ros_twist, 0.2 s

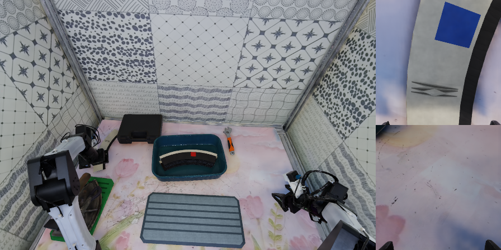R 290 -382 83, 65 39 -65, 51 -86 -1, 79. L 416 462 24, 20 6 -98, 33 -94 0, 78. Camera -55 14 820, 69 1 -72, 4 -100 2

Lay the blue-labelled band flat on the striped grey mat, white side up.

right_twist: {linear: {x: 0.000, y: 0.000, z: 0.000}, angular: {x: 0.00, y: 0.00, z: 0.00}}
right_gripper: {position: 0.079}
left_twist: {linear: {x: 0.002, y: -0.002, z: 0.001}, angular: {x: 0.00, y: 0.00, z: 0.00}}
left_gripper: {position: 0.078}
